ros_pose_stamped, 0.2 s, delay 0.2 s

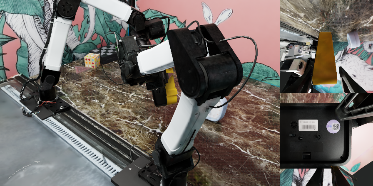R 235 -93 188, 96 -2 -29, 26 51 82, 16. L 267 -8 156, -36 -82 -45, 93 -37 -7, 61. Camera -406 -567 579, 62 59 -51, 69 -73 0
right_pose: {position: {x: 0.2352, y: -0.0929, z: 0.1881}, orientation: {x: 0.404, y: 0.696, z: 0.290, w: 0.519}}
right_gripper: {position: 0.0156}
left_pose: {position: {x: 0.2672, y: -0.0085, z: 0.1556}, orientation: {x: 0.696, y: 0.493, z: -0.448, w: 0.269}}
left_gripper: {position: 0.0608}

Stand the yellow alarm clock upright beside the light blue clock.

right_pose: {position: {x: 0.2353, y: -0.0930, z: 0.1881}, orientation: {x: 0.404, y: 0.695, z: 0.290, w: 0.519}}
right_gripper: {position: 0.0002}
left_pose: {position: {x: 0.2667, y: -0.0083, z: 0.1545}, orientation: {x: 0.693, y: 0.493, z: -0.453, w: 0.269}}
left_gripper: {position: 0.0351}
